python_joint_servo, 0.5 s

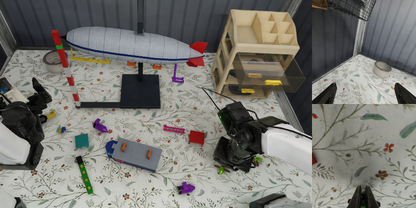R joints 17 67 32 -45 4 47, 184 -256 31, 17 0 -99, -49 -87 -8, 5. L joints -3 97 16 84 -29 -10, 376 368 152, 90 44 3, 42 -89 19, 88. Camera -122 2 696, 63 -6 -78, -4 -100 5
right.servo_j([0.293, 1.165, 0.556, -0.789, 0.066, 0.827])
right.gripper.move(0.005)
left.servo_j([-0.049, 1.701, 0.278, 1.465, -0.500, -0.170])
left.gripper.move(0.088)

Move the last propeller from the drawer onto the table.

right.servo_j([0.293, 1.189, 0.522, -0.728, 0.058, 0.828])
right.gripper.move(0.000)
